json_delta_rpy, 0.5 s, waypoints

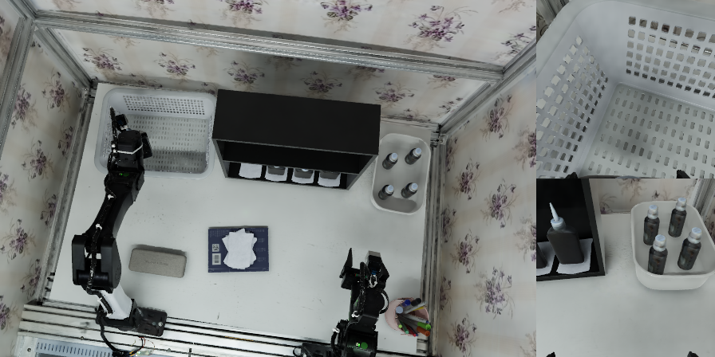R 295 -307 195, 91 -1 -42, -1 -100 0, 70. L 517 413 105, 66 39 -64, 48 -88 -4, 53. Camera 157 -62 1481, 22 4 -97, 20 -98 1

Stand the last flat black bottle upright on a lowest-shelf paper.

{"right": {"position": {"x": 0.0, "y": 0.1, "z": 0.0}, "rotation": {"roll": 0.0, "pitch": -0.1, "yaw": -0.1}}, "left": {"position": {"x": -49.3, "y": -60.6, "z": 87.3}, "rotation": {"roll": 0.2, "pitch": -1.0, "yaw": -4.6}, "grip": 0.51}}
